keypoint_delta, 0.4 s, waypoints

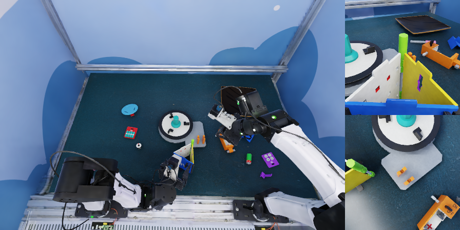R 183 651 368, -43 84 33, 56 -5 83, 25. L 33 737 279, 50 19 85, 87 -5 -50, 63. Camera 847, 0 82 57, 100 0 0

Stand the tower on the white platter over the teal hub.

R499485488486493489487496499 L506477513491579470485569478
